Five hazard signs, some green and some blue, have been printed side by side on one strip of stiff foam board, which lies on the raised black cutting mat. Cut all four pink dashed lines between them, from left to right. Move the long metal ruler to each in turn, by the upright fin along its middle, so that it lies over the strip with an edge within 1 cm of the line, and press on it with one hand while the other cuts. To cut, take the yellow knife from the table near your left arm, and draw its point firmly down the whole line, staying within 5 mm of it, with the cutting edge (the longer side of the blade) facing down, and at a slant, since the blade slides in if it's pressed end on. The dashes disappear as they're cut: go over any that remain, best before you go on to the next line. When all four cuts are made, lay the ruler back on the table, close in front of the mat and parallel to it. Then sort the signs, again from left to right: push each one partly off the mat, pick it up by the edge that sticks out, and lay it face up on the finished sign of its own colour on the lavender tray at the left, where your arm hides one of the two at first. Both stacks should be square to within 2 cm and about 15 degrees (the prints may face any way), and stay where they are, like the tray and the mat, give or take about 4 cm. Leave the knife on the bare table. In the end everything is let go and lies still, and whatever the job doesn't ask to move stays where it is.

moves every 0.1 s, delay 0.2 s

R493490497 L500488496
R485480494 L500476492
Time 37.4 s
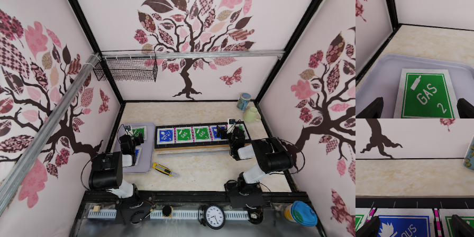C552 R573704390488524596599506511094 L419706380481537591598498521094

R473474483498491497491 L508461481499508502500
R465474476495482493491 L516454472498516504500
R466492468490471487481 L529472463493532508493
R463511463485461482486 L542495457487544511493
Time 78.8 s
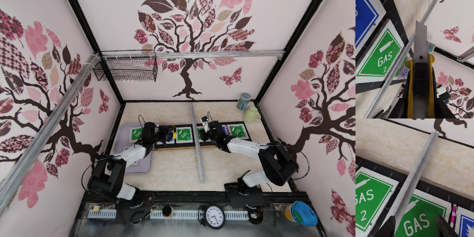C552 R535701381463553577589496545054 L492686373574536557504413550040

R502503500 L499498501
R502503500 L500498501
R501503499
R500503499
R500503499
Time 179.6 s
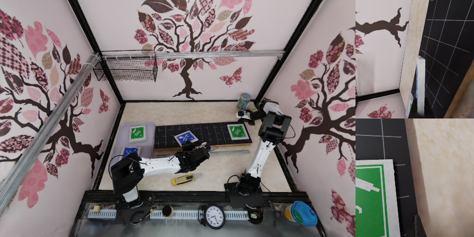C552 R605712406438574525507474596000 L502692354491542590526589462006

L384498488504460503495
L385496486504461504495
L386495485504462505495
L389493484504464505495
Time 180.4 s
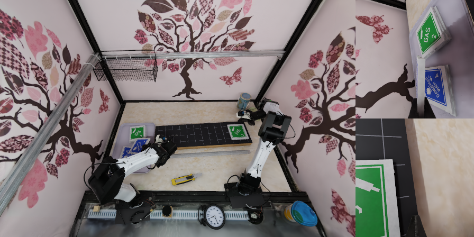C552 R605712406438574525507474596000 L434695347428543555547588493006

L479524499501495506495
L492524503501499506495
L496517504502500505495
L496509504502500505495
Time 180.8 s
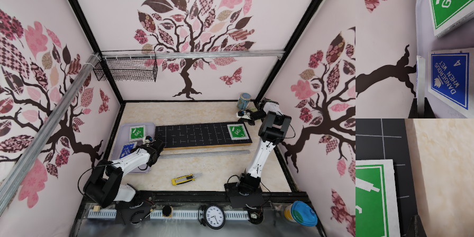C552 R605712406438574525507474596000 L423703344421542545547588498006

L496501503502500505495
L496497502501500505495
L494496500500500506495
L494496498499499507495
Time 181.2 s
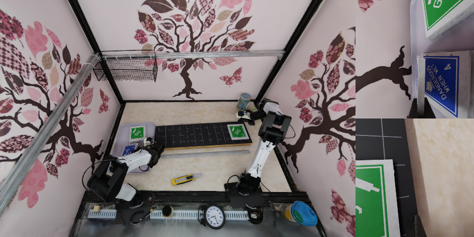C552 R605712406438574525507474596000 L424707345422542546548588500006

L493496498499499507495
L493496498499499507495
L494495498500499505495
L496496498499500504495
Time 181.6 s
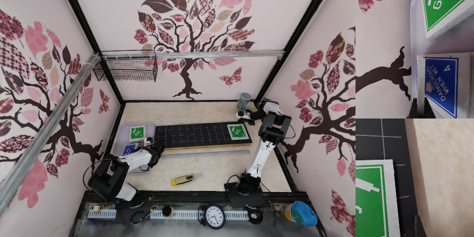C552 R605712406438574525507474596000 L423707346421541546546589500006

L497498498499500503495
L498499498
hold
hold
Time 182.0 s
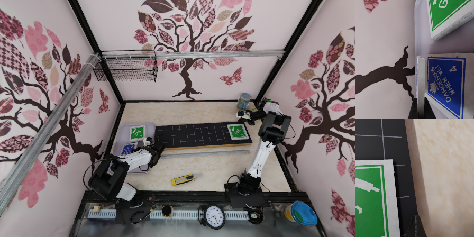C552 R605712406438574525507474596000 L422705345420538546543590501006

hold
hold
hold
hold
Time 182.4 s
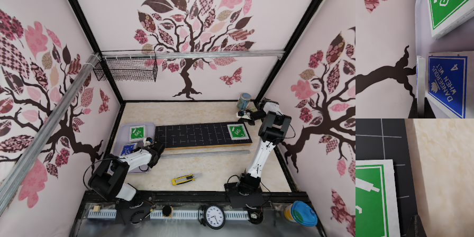C552 R605712406438574525507474596000 L422706345420538546542591500006

L501505503
L502509505499498500495
L502513505
L503514505
R500502500 L504509507505499496495
R500504500 L504508507506500496495
R500506500 L503506505505500496514
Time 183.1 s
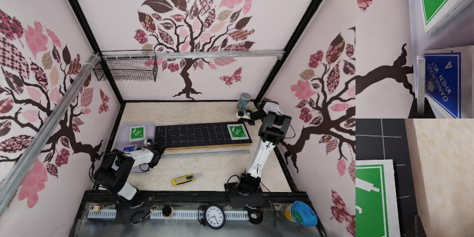C552 R605712406438574525507474596000 L422710345418538543540592496006

R500508500 L503505503503500497509
R500509499 L504505503502500493511
R499510498 L504508503501499489500
R499510498 L505513502500500484507
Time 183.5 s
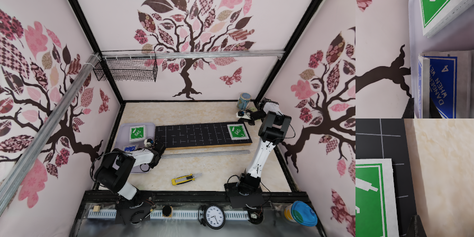C552 R605712407438574525507473596000 L422711346419538545541591499016

R499509498 L507516503500500479505
R500507498 L509516503500501480500
R499507496498500501500 L511515505500501482500
R499506492497500501500 L516512505500502486500
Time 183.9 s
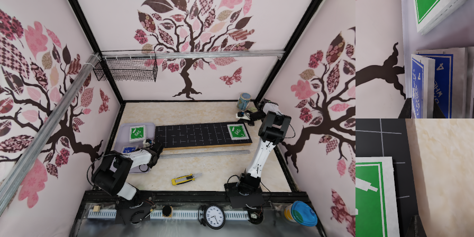C552 R605714406438574525507473596000 L422715345424549542553585498022

R498506488496500501500 L519508504501502490500
R497506483495500500500 L525504503502502492500
R496505478493500500500 L529502502502501493500
R495505471490500498500 L531501502502500494500
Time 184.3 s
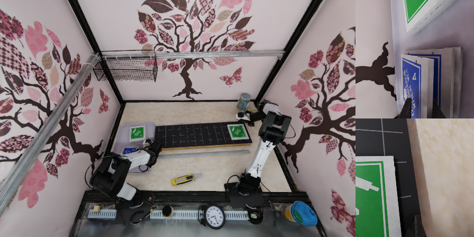C552 R605714406437573526508473596000 L424717345427553543558582497022

R494505465487500498500 L530501500502499494500
R493506460485500498500 L524495498501498495507
R493506457484499498500 L518488497501497495507
R493506455483499499500 L509477498501497497506
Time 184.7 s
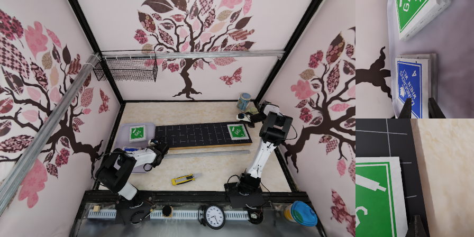C552 R605714402437573526508473596000 L433716346429554545559581496025

R494506453482500498500 L504470498500497499500
R494507452481500498500 L511455498501502501505
R493507451481500498500 L520442498502507503500
R494507453481499498500 L552455498503518504500
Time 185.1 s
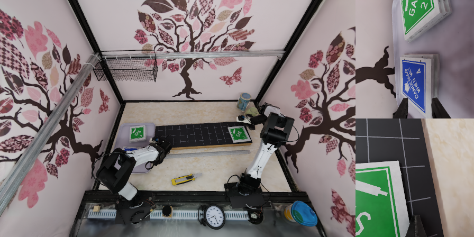C552 R604714396437574523508476597000 L436707346428553545559581497033

R494506454481499499500 L576474496504526504500
R495505458481499499500 L593493495503531504500
R495504459482499499500 L597502496503531503500
R495500462483499499500 L600501499504531501500
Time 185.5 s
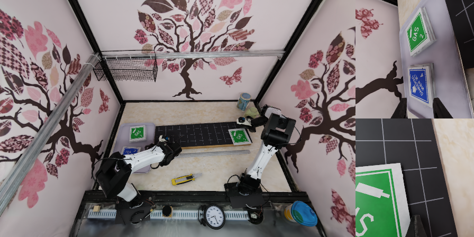C552 R603714392437575521508479597000 L457699346441549564553583484034

R495497465483499499500 L606499502505532499500
R494485471485499499500 L609499503506534498500
R494473478486499498500 L612499503506535498500
R497455476489502499514 L615499503505536498505
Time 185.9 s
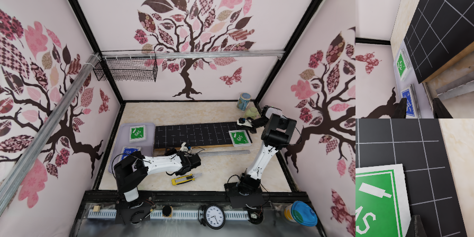C552 R603713389437576517508485599000 L488701345464546581542586470034

R502438477494506499506 L620497503505537498505
R507433472497518501509 L624496502505538497500
R512434470498530504500 L626495500505539496500
R515442471499540507516 L629495497504541496500
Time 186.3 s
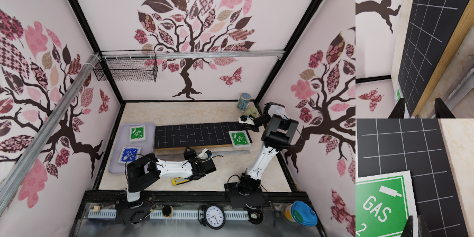C552 R604700384438577516513490599006 L518703347493543590525588460039

R513450473499544511512 L631493496503543495500
R513454478501546512517 L632490495503543494500
R515454484503547511511 L630488493503544494500
R510466492503534508517 L595487492503533494500
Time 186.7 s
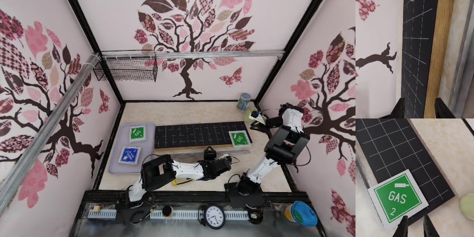C552 R610684373446573541553491585026 L552707349523542588508589456039

R505479499502520506512 L559487490502523494500
R501493504500509505507 L531488488501514495500
R500499503500505503500 L523488490500510493500
R500500502500503502500 L521487492500507492500
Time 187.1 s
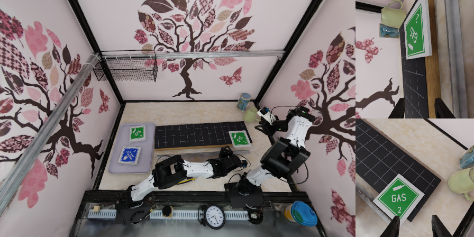C552 R612675371455569557574493567043 L571707348542541581496590456039

L520487493500506492500
L516488495500505492500
L511491497500503494500
L506497498500502497500
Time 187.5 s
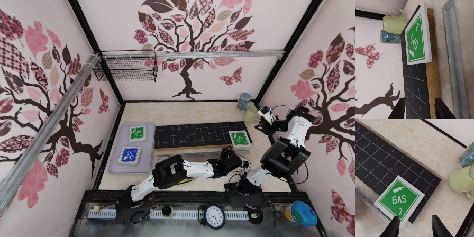C552 R613676371455568557576495565043 L575704347547539579498590457039

L502500498
hold
hold
L500502499
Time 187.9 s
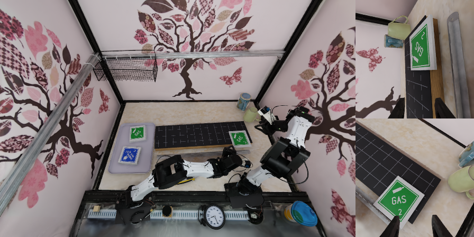C552 R613676371455568558576495565043 L576703347550538578500590457039

L499502499
hold
hold
hold
hold
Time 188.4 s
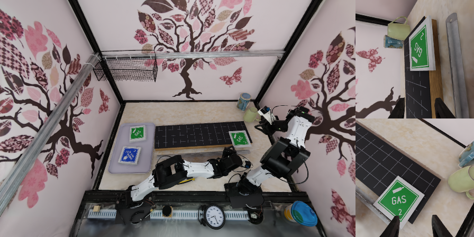C552 R613676371455568558576495565043 L576704347550538578499590457039

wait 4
L504501505500500499500
L509502508500501498500
L520504511500503496500
L528506512500506495500
L532506514499508494500
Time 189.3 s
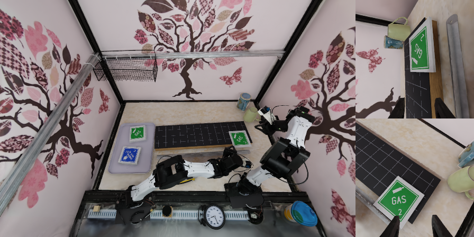C552 R613675371455568558576494565043 L580705347552537577500590457039

L534505514499508493500
L533505509500508493500
L533506504500507494500
L529511499500505496500
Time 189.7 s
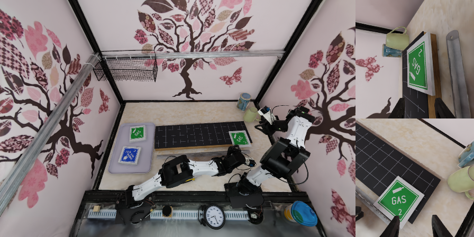C552 R613675371455568558576494565043 L589707351557535574502590456039

L527513496500504498500
L519516496
L513519497
L507518497
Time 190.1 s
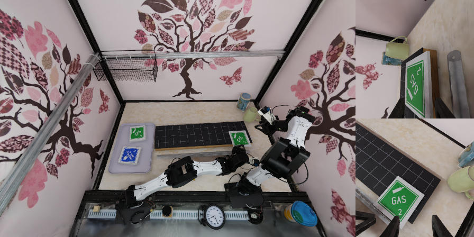C552 R613675371455568558576494565043 L597711352561532573504590457039

L505516498
L503510499
L503504499
L503501499
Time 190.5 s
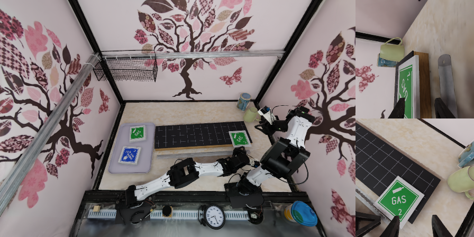C552 R613675371455568558576494565043 L598716351560533572503590457039

L503500499
L503500499
L503500499
L503500499
L503500500
hold
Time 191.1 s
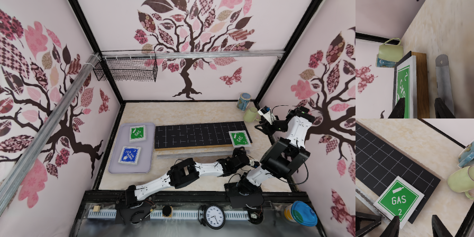C552 R613675371455568558576494565043 L598716351561533572502590457039

hold
hold
hold
hold
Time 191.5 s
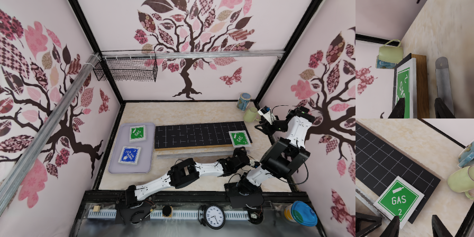C552 R613675371455568558576494565043 L599716351562533571502590456039

L497500506500498500500
L494500512
L491500519500496500500
L489500524500495500500
L486500529500494500500
L485500529500494500500
L488500523500495500500
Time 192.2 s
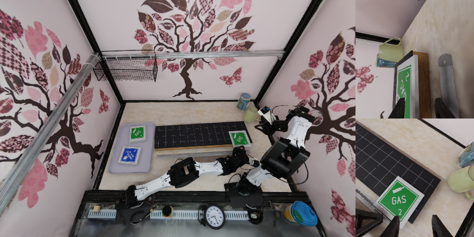C552 R613675371455568558576494565043 L597716355560533573503590456039

L490500518500496500500
L494500511
L495500507
L496495506
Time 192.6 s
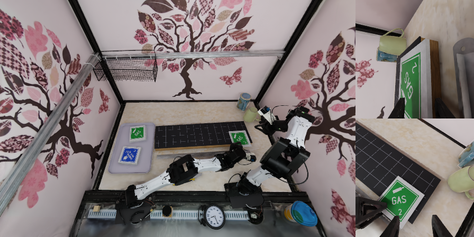C552 R613675371455568558576494565043 L595716361558533575505590457039

L496489507
L496481509500498499488
L496473511500498499488
L496466512500498499482
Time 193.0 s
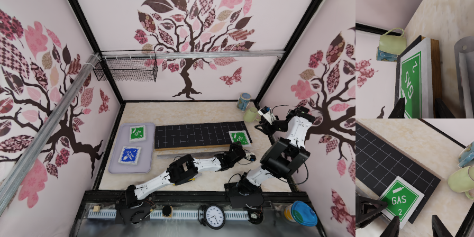C552 R613675371455568558576494565043 L595716361557533575505590456034

L496460513500499498488
L496463510501499498494
L496466508
L497466505501499497484
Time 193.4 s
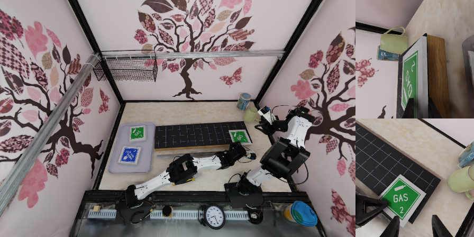C552 R613675371455568558576494565043 L594714363556535575503590456016

L497466505501499497484
L497469506500499497489
L496488501498500500493
L497501497497500502495
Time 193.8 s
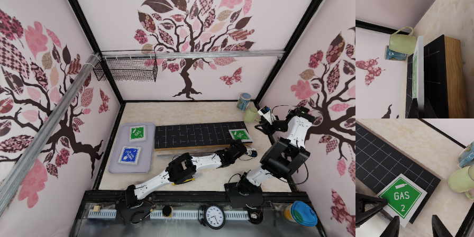C552 R613675371455568558576494565043 L594705366556530577508591459006

L498498497498500501495
L497498498498500500495
L497491499
L498483500
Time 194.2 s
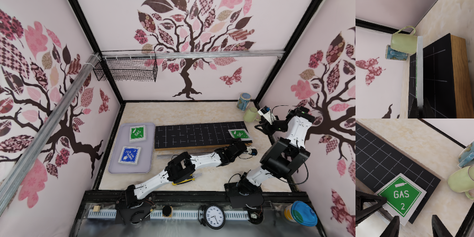C552 R613675371455568558576494565043 L594706365556532576506590457006

L500470500
L501456500
L483447502502499498495
L465440504503499496495
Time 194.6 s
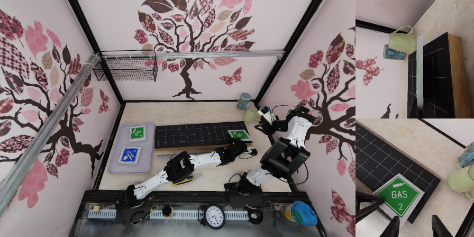C552 R613675371455568558576494565043 L592704364556537575503589454006

L437449507504498495495
L422458515506498492495
L414470521507497491495
L416476522507498490495
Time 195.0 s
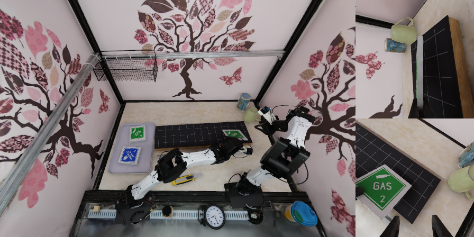C552 R613675371455568558576494565043 L573696362553542574499587451006

L420476519508499490495
L423472517509501489495
L423469517510501489495
L423470517510501490495
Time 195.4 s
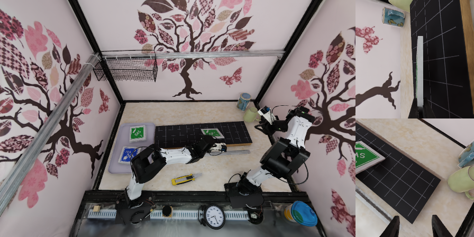C552 R613675371455568558576494565043 L539699366549544575501586449006

L422472516510502492495
L422476515510503493495
L421479515510503494495
L421481514510504496495
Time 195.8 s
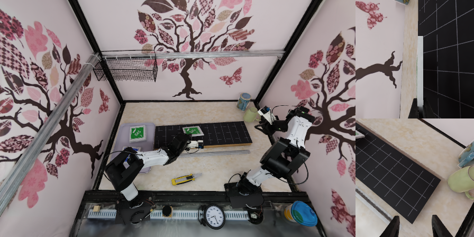C552 R613675371455568558576494565043 L508697369547541578507586450006

L422482513510505497495
L422483511510507498495
L423485510509508499495
L423488508508509500495
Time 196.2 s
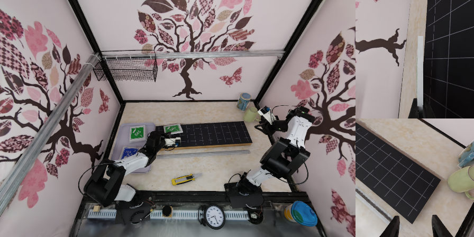C552 R613675371455568558576494565043 L475696373543539581513587452006

L424491507507510502495
L425495504506511502495
L425496506506512503495
L424495509506512503495
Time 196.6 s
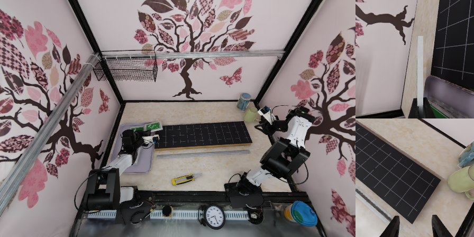C552 R613675371455568558576494565043 L444695375540536584517587454006

L440503508507512503495
L456513505506511503495
L482524502505511503495
L496526502505509503495
